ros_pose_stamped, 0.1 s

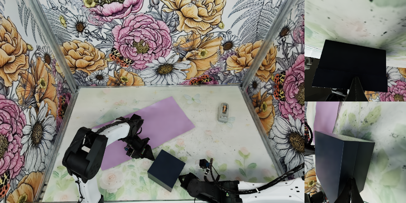R 120 -68 66, 56 50 -66, -26 -66 -71, 0. L 209 60 72, -38 -65 -66, 91 -40 -13, 0. Camera -125 61 894, 64 -1 -77, -1 -100 0
right_pose: {position: {x: 0.1202, y: -0.0680, z: 0.0656}, orientation: {x: -0.881, y: 0.233, z: -0.225, w: 0.344}}
right_gripper: {position: 0.0000}
left_pose: {position: {x: 0.2090, y: 0.0598, z: 0.0718}, orientation: {x: 0.747, y: 0.520, z: -0.376, w: 0.173}}
left_gripper: {position: 0.0000}

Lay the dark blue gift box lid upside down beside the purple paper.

right_pose: {position: {x: 0.1212, y: -0.0598, z: 0.0988}, orientation: {x: -0.873, y: 0.231, z: -0.216, w: 0.370}}
left_pose: {position: {x: 0.2017, y: 0.0560, z: 0.1001}, orientation: {x: 0.749, y: 0.513, z: -0.381, w: 0.174}}
